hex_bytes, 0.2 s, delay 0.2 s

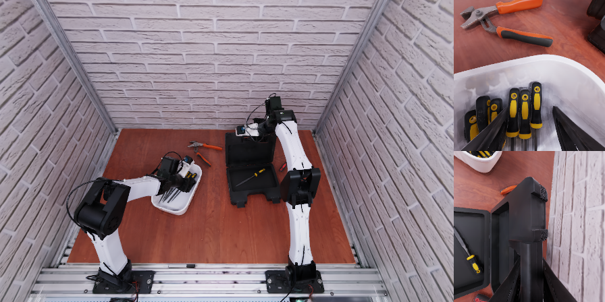R 111 709 648, -50 78 37, -11 -48 87, 24. L -171 882 519, 34 78 53, 84 -1 -54, 64. Camera 901, 1 79 62, 100 -2 0

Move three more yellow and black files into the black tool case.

800800800800800800C3776B8148277F07997FA3C9
